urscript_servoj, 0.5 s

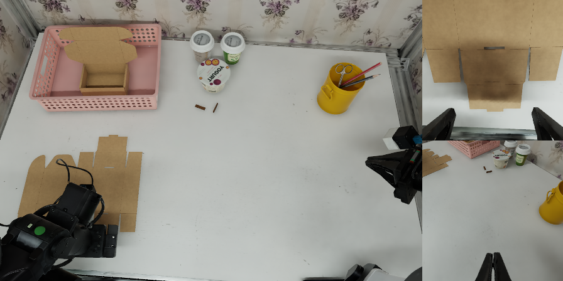R joints -43 79 57 -70 -54 -91, 249 -340 179, 53 63 -57, 76 -65 -1, 0. L joints -24 47 25 -60 -3 -21, 118 263 41, 16 -1 -99, -2 -100 0, 87. Camera -24 -2 842, 44 0 -90, -1 -100 0
servoj([-0.7420, 1.3752, 1.0026, -1.2267, -0.9482, -1.5803]) # right
rq_move(255) # right
servoj([-0.4153, 0.8223, 0.4400, -1.0394, -0.0530, -0.3730]) # left
rq_move(1) # left

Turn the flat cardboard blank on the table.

servoj([-0.4463, 0.8445, 0.3840, -0.9596, -0.0689, -0.4337]) # left
rq_move(0) # left
